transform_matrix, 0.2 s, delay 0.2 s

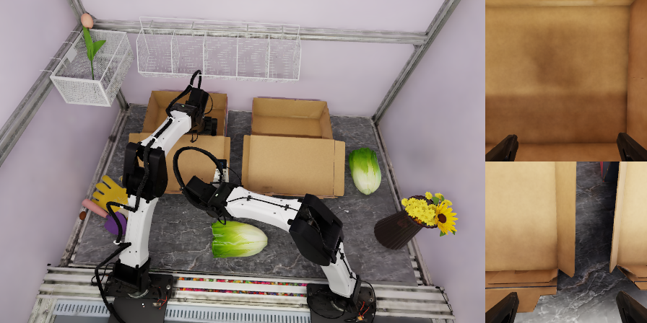R 299 74 94, 67 -2 -74, 0 -100 2, 91. L 565 189 87, 50 1 -87, 2 -100 0, 91. Camera -118 4 908, 55 1 -83, 5 -100 2
right matrix: 0.744 -0.005 0.668 0.299 0.013 -1.000 -0.021 0.074 0.668 0.024 -0.744 0.094; gripper: 0.091
left matrix: 0.869 0.018 0.495 0.565 0.014 -1.000 0.011 0.189 0.495 -0.003 -0.869 0.087; gripper: 0.091

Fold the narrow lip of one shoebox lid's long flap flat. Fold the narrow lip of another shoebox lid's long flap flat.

right matrix: 0.747 0.023 0.664 0.326 0.022 -1.000 0.010 0.081 0.664 0.007 -0.748 0.075
left matrix: 0.855 0.017 0.518 0.559 0.018 -1.000 0.003 0.188 0.518 0.007 -0.856 0.104; gripper: 0.092
